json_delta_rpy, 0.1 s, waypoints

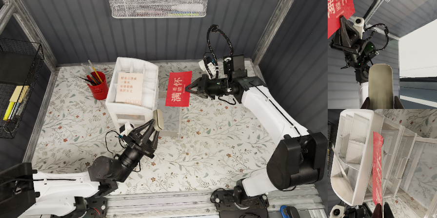R 364 -122 246, 33 81 -49, 19 -56 -80, 1. L 191 10 296, 69 -63 35, 7 54 84, 27. Camera -94 -2 851, 53 -3 -85, -5 -100 0

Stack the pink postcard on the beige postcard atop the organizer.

{"right": {"position": {"x": -1.4, "y": 19.1, "z": 59.0}, "rotation": {"roll": 3.5, "pitch": -6.4, "yaw": 5.2}, "grip": 0.00}, "left": {"position": {"x": -0.2, "y": 0.5, "z": 0.6}, "rotation": {"roll": 0.2, "pitch": 0.2, "yaw": 0.1}, "grip": 0.00}}
